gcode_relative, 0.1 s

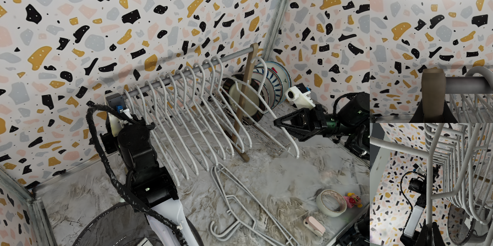R 328 -92 391, 52 85 11, 29 -5 -96, 6. L 568 250 416, 100 -7 -1, -7 -100 -1, 17. Camera 134 338 870, 52 -37 -77, -56 -83 1

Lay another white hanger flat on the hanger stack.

T1 G91 G1 X-24.2 Y-1.4 Z-11.1 A-5.1 B0.0 C0.1 S0.0
T2 G91 G1 X0.0 Y0.0 Z0.0 A0.0 B0.0 C0.0 S0.0
